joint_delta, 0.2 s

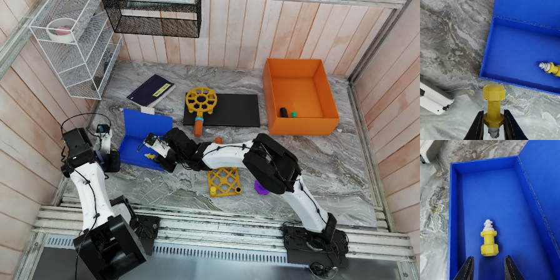R joints 65 134 89 6 -8 -6, 248 250 35, 23 76 -61, 96 -29 -1, 32. L joints 36 47 32 -48 16 26, 191 385 101, 52 4 -85, 8 -100 0, 18. Camera -186 33 894, 52 3 -85, 7 -100 1

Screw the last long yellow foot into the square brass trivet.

R460370459369447557499 L500500500500500500495
